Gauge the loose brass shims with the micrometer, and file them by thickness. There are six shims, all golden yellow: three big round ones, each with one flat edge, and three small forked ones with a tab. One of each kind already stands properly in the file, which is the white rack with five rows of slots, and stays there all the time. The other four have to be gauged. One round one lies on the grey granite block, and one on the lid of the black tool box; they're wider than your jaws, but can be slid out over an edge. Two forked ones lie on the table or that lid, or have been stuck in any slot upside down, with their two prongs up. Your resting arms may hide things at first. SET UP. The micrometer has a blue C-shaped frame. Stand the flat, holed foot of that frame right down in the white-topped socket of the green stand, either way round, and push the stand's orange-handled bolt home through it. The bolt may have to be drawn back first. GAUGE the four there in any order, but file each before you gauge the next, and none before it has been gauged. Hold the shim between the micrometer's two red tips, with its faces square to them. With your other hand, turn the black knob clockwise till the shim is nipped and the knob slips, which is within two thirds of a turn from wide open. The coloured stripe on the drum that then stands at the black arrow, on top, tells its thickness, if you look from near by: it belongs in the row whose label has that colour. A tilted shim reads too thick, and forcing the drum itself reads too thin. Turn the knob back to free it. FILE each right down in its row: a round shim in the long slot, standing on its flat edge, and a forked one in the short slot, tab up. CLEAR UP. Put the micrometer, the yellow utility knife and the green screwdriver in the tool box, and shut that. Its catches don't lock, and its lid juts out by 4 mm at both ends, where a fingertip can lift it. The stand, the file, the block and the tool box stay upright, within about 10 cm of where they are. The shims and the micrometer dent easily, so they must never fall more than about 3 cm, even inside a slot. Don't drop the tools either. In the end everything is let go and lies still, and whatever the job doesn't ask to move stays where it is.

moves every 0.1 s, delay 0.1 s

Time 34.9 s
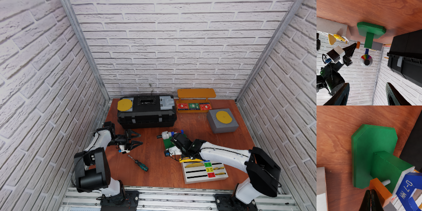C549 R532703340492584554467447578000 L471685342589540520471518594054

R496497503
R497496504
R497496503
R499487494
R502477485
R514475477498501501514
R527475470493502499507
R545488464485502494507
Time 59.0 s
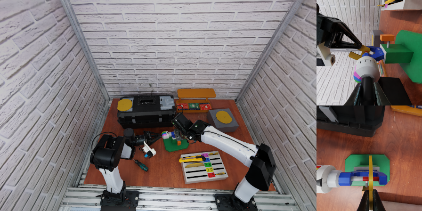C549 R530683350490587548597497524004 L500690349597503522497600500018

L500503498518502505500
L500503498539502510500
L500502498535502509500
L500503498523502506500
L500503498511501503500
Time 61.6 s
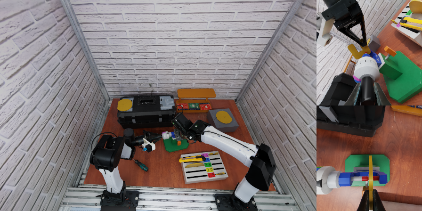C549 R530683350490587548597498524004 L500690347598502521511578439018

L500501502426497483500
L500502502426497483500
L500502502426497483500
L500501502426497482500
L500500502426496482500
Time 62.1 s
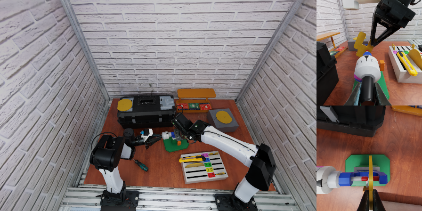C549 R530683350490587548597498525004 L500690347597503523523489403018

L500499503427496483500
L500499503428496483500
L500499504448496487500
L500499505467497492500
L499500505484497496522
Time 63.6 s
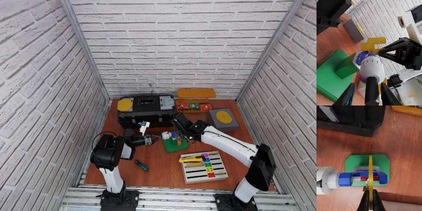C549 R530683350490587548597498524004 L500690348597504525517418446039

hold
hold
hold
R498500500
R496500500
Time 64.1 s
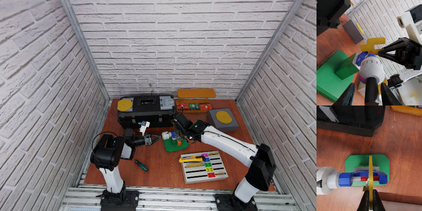C549 R530683350490587548597498524004 L500689348597504525517418445039

R496486499
R495472499
R497464501504498499497
R498467502507497498497
R500479499509494495497
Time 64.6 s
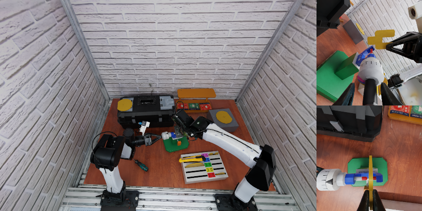C549 R530674352491585552597496524004 L500689348597504525517418445039

R499480499513491494497
R498477499517489495497 L486498496
R498477500519489495497 L473496493
R497478500521488494497 L470494495494501500500
R495478501522487494497 L475495496488503501500
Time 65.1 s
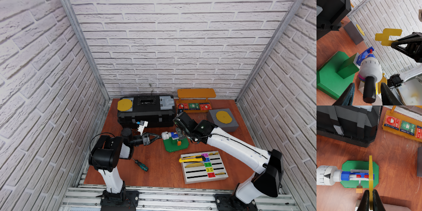C549 R532669350493578562594484531004 L495688349596503526518419444039

R496481498524485493497 L488498496479506501500
R496481496525485493497 L495499499474507501500
R497481494525485492497 L501495499470506502506
R495480494525485492497 L504491497468506503506
R495481494525485493497 L511482494469507504506
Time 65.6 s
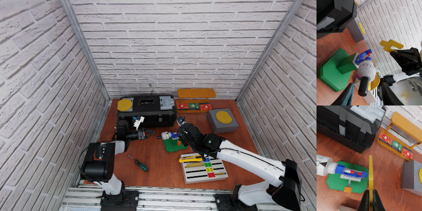C549 R536667345490561579582460541004 L491681353597511522519410461044

R496482494524486493497 L516476492472508504500
R494482497520489496497 L516485487476508503500
R493480496520489496497 L520489484476508504500
R493481493522487495497 L523490483475509505500
R496483488523485493497 L528488484474511507505
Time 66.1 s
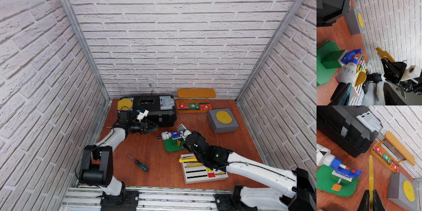C549 R539667341485544588568440542004 L497669352598519508521404480047

R497482486524485493497 L530492485473512508505
R496479487525485494497 L530503482470511509500
R495478486526485494497 L529510479468511510500
R495478485526485494497 L530510478468512511500
R495477484526484494497 L530507480469512511500
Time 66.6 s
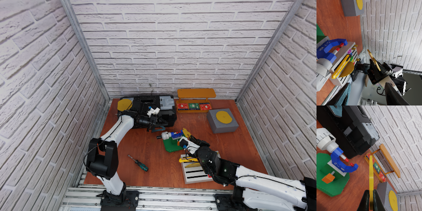C549 R542669335476528593551422536004 L509663350596526489526403496051

R498484485522486495497 L529507480470512511500
R498490485518488497497 L526508479471510510500
R495493487513489499497 L520509481474508510500
R491491490509490501497 L516509485480506508500
R489486494507492504497 L513508491485505506500
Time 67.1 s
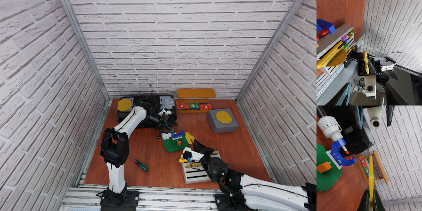C549 R547671331470514594536410525004 L521662345590530469536408514051

R487484495505492506497 L512509494488504505500
R487487495504493506497 L511509496490503504500
R488489495503493506497 L510510496490503504500
R488490495503493506497 L509509496491503504500
R490492496502494505497 L510510497491503503500
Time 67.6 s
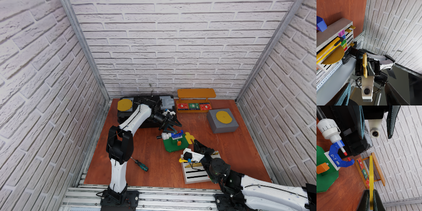C549 R546669330468511594536409523004 L526661345588530463538409517051

R493494497502496504497 L509510497491503503500
R496496499501498503497 L507510496492502503500
R498498500 L504510496492501503500
L502509496492501503500
R500502501 L501509497492501503500
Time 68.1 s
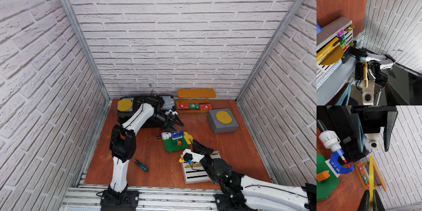C549 R544667329463507593539411523004 L528661345587530461539410517051

R501502500 L501509497492501503500
R501502500 L501510497493501503500
L501509497494500502500
L501505497496500501500
L500502497
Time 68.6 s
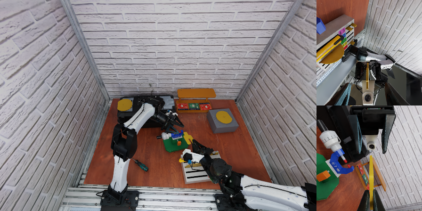C549 R544667329463507592539411523004 L529663344586530459541411521051

L500502498
hold
hold
hold
L500498500
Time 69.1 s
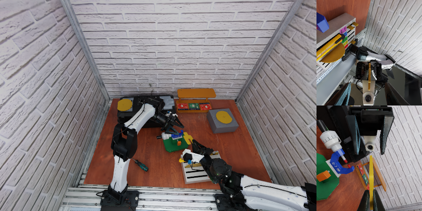C549 R544667329463508592539411523004 L529664344586530458542412523051

L500497500
L500497500
L500497500
L500497500
L500497500
L500497500
L500497500
L500498500
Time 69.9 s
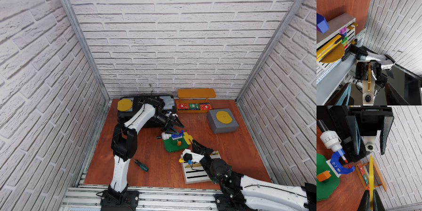C549 R544668329463508592539411523004 L529664344586530458542412523051

L500498500
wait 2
L505500497
L510501493
L513502491
L513499491
L511497495503500499500
L506497498503499499500
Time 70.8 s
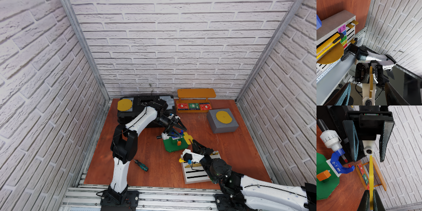C549 R544668329463508592538411523004 L533666341585530457542413524051

L506498499
L506499497
L507499496
L508499495
L505498498
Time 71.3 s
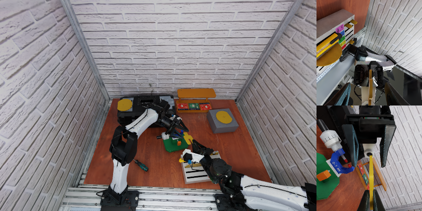C549 R544668329463508592539411523004 L535666339586529457542413524051

L503498500
L501498502
L500498501
hold
hold
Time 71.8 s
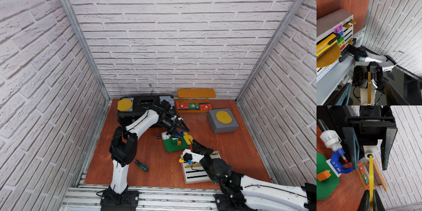C549 R544668329463508592539411523004 L536666339586529457541412524051

hold
hold
hold
L500503501
L500503500
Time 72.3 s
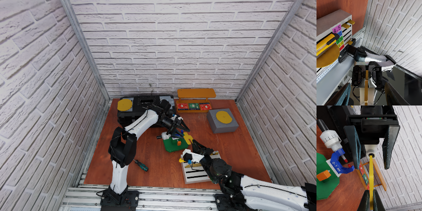C549 R544668329463508592539411523004 L536665339586529458541412523051

L500502500
hold
hold
hold
L500500500500500499460
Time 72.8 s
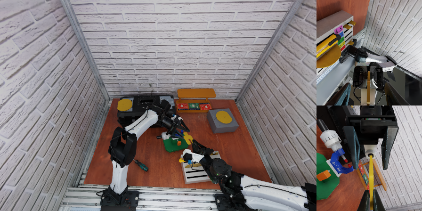C549 R544668329463508592539411523004 L536666339586530458542412523051

L500499500500500499460
L500499500500500499467
L500498500500500499487
hold
hold
